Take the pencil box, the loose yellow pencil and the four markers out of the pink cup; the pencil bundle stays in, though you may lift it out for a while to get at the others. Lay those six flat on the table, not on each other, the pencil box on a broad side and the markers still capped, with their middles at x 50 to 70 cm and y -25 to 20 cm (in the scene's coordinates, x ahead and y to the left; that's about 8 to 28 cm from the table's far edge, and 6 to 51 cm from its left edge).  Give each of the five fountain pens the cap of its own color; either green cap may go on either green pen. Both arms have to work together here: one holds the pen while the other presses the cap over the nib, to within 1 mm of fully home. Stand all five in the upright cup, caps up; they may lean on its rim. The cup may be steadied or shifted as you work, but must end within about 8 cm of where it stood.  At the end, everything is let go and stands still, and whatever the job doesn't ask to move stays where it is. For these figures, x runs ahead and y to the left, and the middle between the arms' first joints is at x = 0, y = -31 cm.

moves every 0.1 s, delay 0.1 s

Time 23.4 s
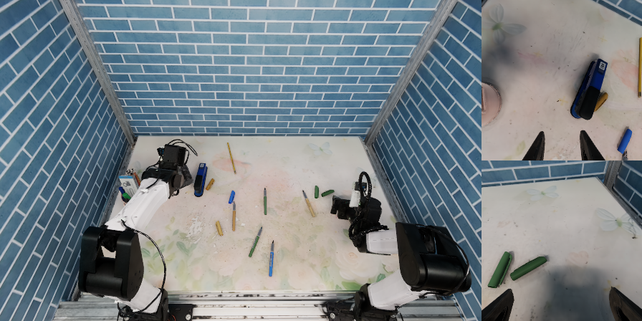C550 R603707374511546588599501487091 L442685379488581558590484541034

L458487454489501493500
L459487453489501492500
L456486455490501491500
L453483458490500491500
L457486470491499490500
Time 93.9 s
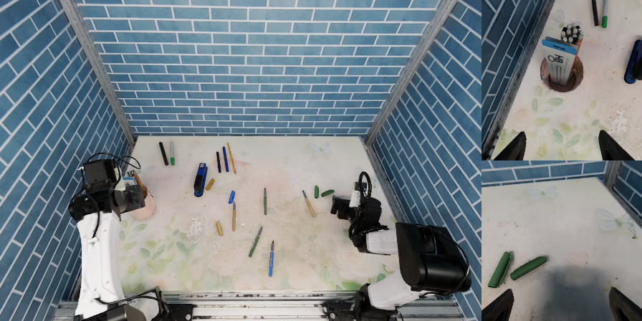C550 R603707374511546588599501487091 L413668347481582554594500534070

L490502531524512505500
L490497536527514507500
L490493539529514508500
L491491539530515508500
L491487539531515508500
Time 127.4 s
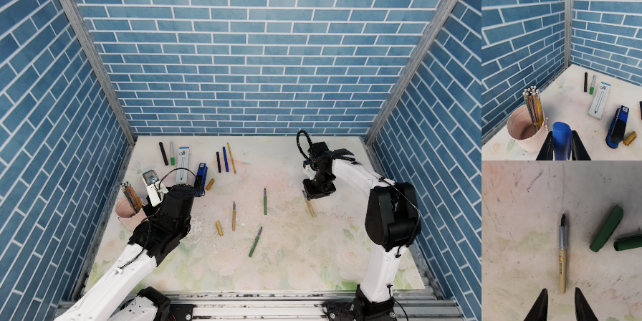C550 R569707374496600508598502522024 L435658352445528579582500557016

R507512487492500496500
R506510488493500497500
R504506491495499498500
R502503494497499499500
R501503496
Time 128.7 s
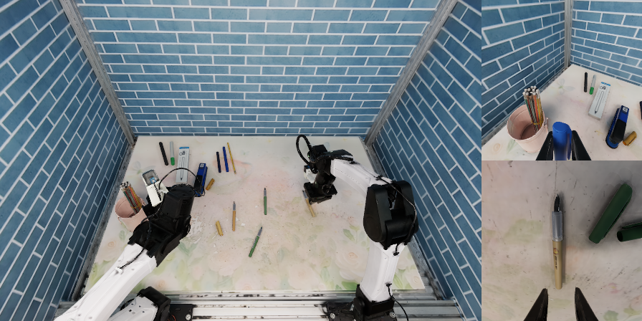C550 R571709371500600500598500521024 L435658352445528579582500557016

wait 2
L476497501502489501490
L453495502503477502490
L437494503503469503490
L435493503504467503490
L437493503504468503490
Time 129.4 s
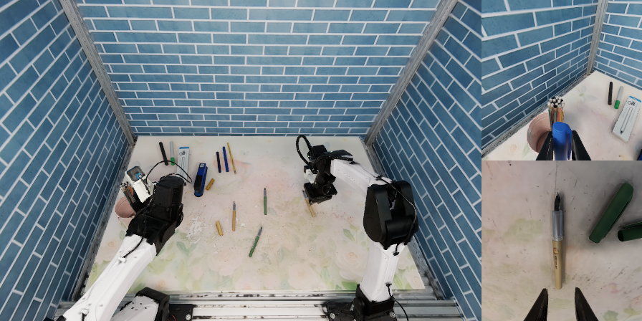C550 R571710371500600500598500522024 L419657353427526563565502576016

L437492502505468503490
L445499502506472503490
L453506502506475502490
L475524502505485501490
L492535502506493501490
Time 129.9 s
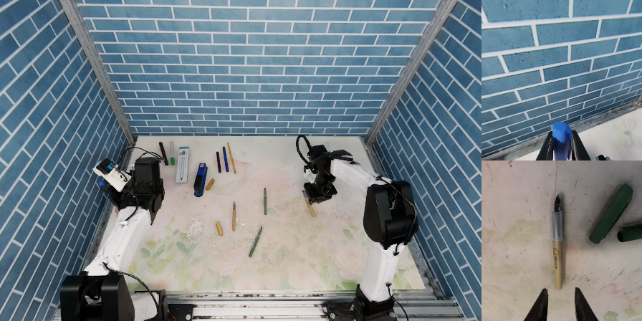C550 R571710371500600500598500522024 L395658354407522529530502595016

L506546499505498501490
L511555496
L513553498501500500490
L512549497
L510540496
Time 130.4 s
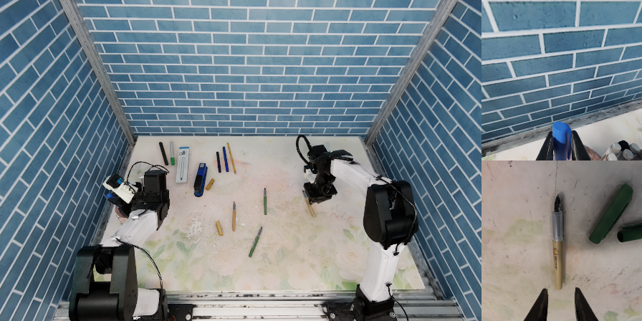C550 R571710371500600500598500522024 L396677354406522526526501596016

L508535495501499500490
L507525495
L505519495
L504513494
L503510494
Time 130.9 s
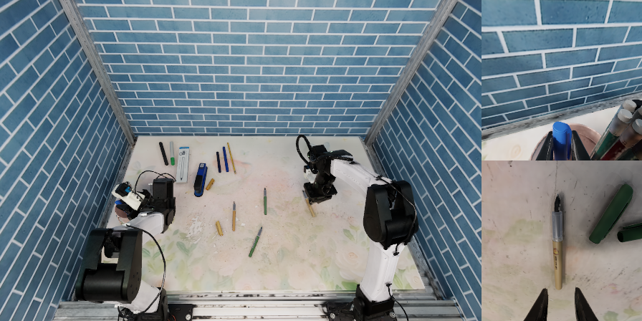C550 R571710371500600500598500522024 L398686355406522525526498597016

L503509494
L503509493497501501490
L503509493496501501490
L503509493496501501490
L502506495496501501490
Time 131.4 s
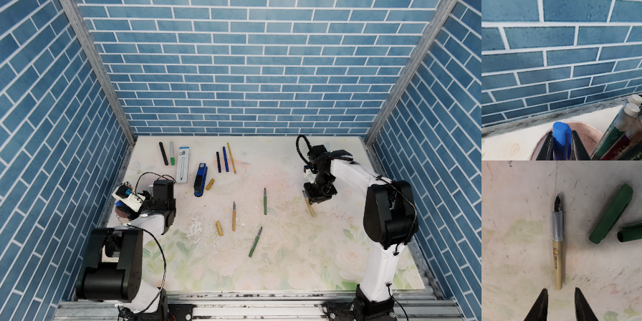C550 R571710371500600500598500522024 L398687354406521526526497597016

L501504497
L501502498
hold
hold
hold
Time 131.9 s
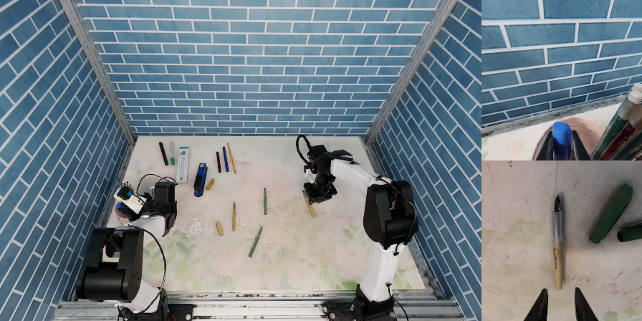C550 R571710371500600500598500522024 L398688353406521526526499597016

hold
L500501500499500500514
L500501500499500500512
L500501500499500500510
L500501500
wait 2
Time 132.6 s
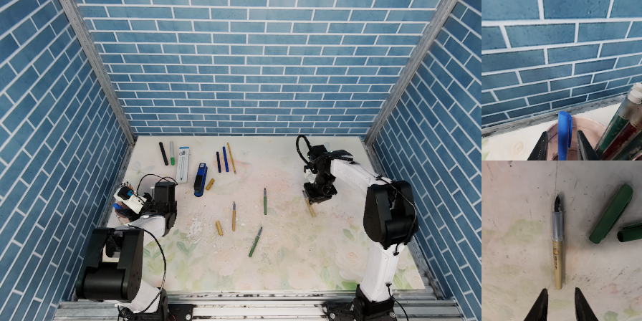C550 R571710371500600500598500522024 L398688353406521526526499597027

L516497490493500500507
L532492480486501500507
L549496483485506491500
L554501485488508482500
L554512483485510476500
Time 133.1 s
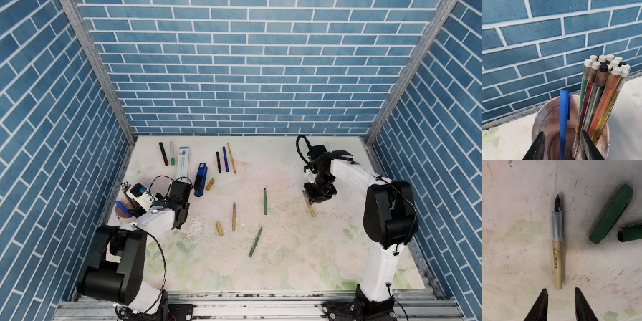C550 R571710371500600500598500522024 L411687353409527530534508594034

L553523482481511473500
L551527482477512472500
L553525485477512472500
L555522489477513471500
L557521490477515472500
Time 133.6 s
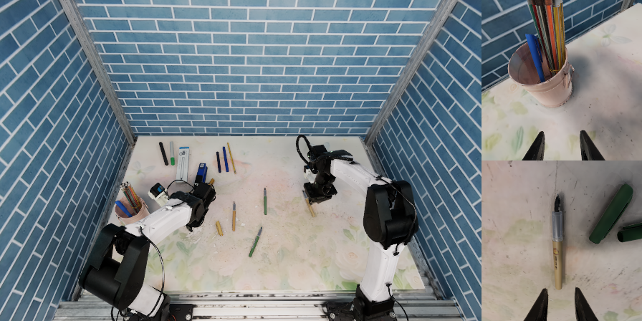C550 R571710371500600500598500522024 L433693350428559537554515583034

L558522490476516472500
L560522490475518473500
L561521491475519473500
L563519491475519472500
L563517491476520472500
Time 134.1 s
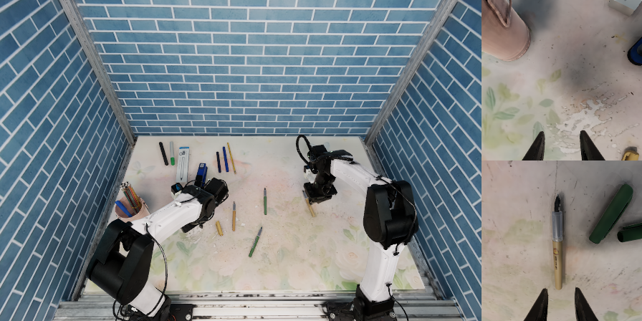C550 R571710371500600500598500522024 L454701348459586528575515564034

L563516491476520472500
L560514492477520474500
L557512493479519476500
L546508494484515480500
L535504495488512484500
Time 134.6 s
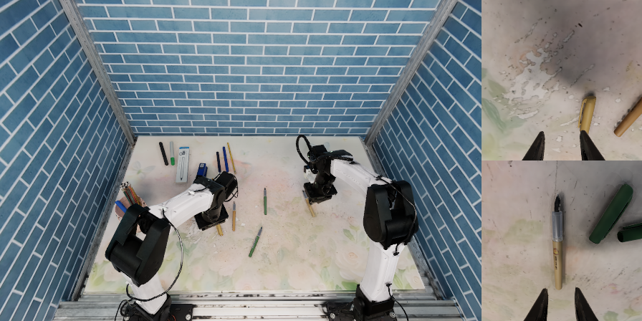C550 R571710371500600500598500522024 L474709347489599509591506541034

L522499496492507489500
L515496498496504493500
L510495499497502495500
L507495499498501496500
L507495500499500496500
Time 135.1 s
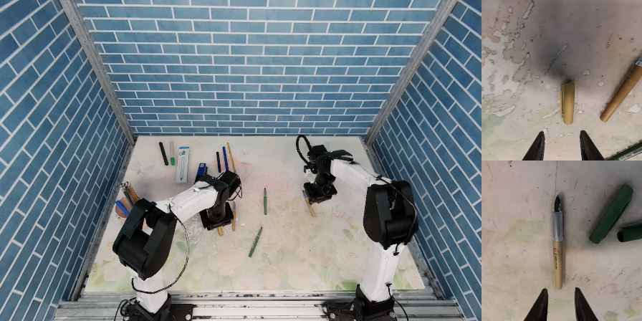C550 R571710371500600500598500522024 L480711346498600502594501534034

L506495500499500497500
L505495500
L503496501
L501499500
hold
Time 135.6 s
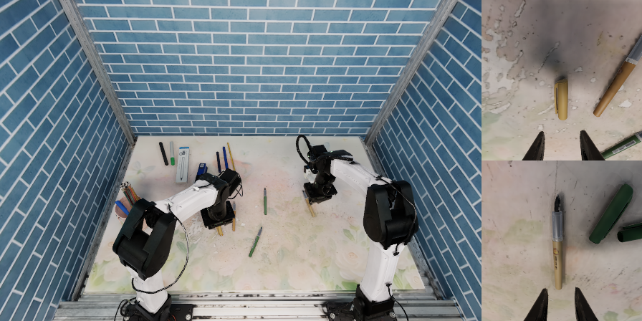C550 R571710371500600500598500522024 L481709346501600501594499533034

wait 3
R497507505 L496508507
R494513509 L494514513
R493516511 L493517516
R494517511 L495518516
R494513511 L497515514503500499500
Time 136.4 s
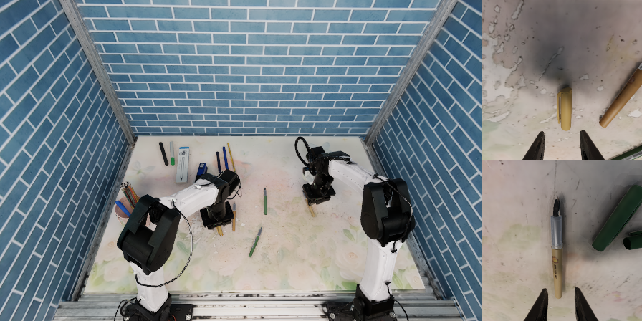C550 R571714372500600498598500522024 L480713347500600498594501533034

R494510511503500500500 L499513511503500498500
R494508509 L499512508
R495509506 L497513505
R497510504 L497514503
R498511503 L497514501
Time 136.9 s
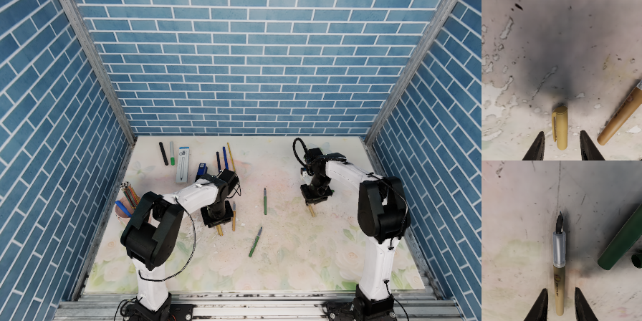C550 R570717374500600500598500522024 L480717350501600500595499533034

R498513501 L497514501
R498513500 L497513501
R498510500 L497510502
R498507500 L497508501
R498506500 L497506501
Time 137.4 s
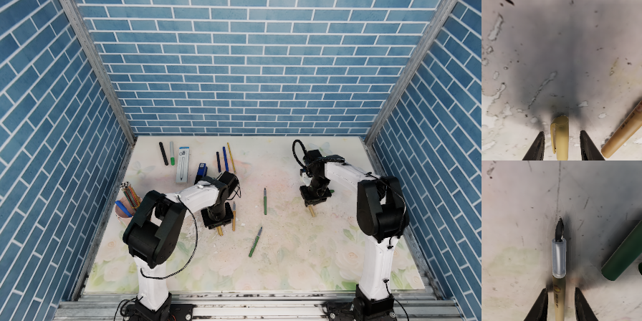C550 R570719374500600501598500522024 L480720351501600500595499532034

R498505500 L497506500
R498505500 L496505500
R498505499 L496505500
R499504500 L497504500
R500502500 L499503500
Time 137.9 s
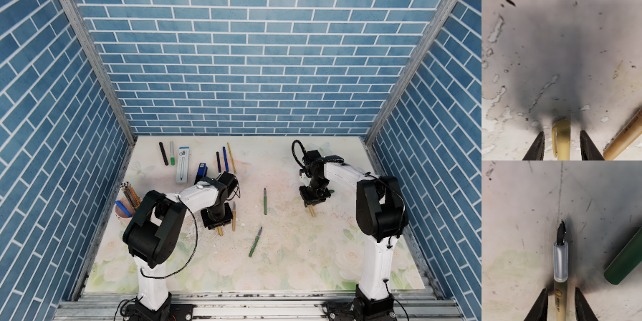C550 R569720374500600500598500522024 L480721351501600501594499533034

hold
hold
hold
hold
R500500500500500500476 L500500500500500501467
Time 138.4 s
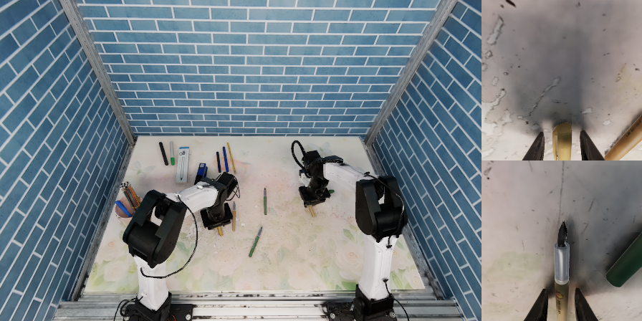C550 R569720374500600500598500522024 L480721351501600501594498533034

R500500500500500500476 L500500500500500501467
R500500500500500500490 L500500500500500500484
R500500500500500500491 L500500500500500500484
R500500500500500500491 L500500500500500500484
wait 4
R498483500501499501491 L500484499500500501490
R497465499501498502491 L500468498501501502490
R483456500506493510491 L501455502507501504490
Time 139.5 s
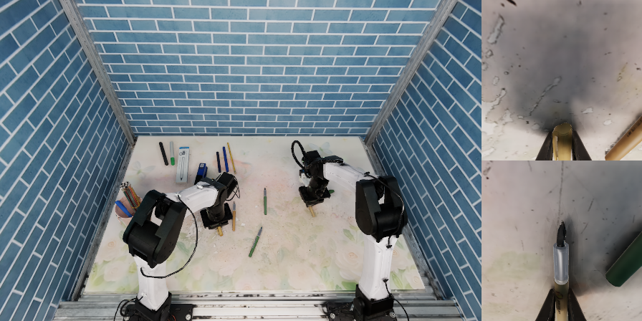C550 R569720374500600500598500522010 L479721350501600500594499533017

R468450503512487519491 L502444508514500505490
R457453502517481525491 L504440511521500506490
R452459501519478528491 L504440513525499507490
R450467501520476529491 L503444514527498508490
R449468503521475530491 L503445516529498509490
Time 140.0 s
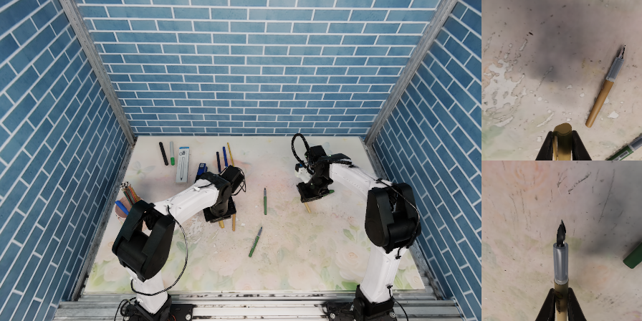C550 R560709373481598509592515536010 L482705352495598517595500530017

R449465504522475530491 L504444518531497509490
R448461505524474531491 L504442519532497508490
R447458504525474532491 L504440520533497507490
R447457503525474532491 L505438521534497506490
R448456502525474532491 L507436522535497505490
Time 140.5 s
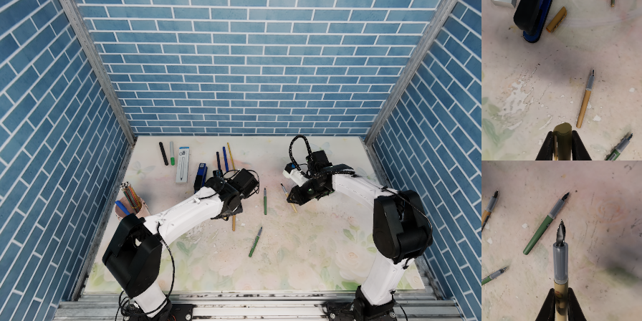C550 R545705371448584516572532561010 L484691355484588545596504527017

R448454501526474532491 L508435522536497504490
R450452500527473532491 L509434521536497503490
R450451498527473533491 L510433520537497502490
R452451497527473533491 L511432519537497502490
R453455495526473532491 L512432518537497501490
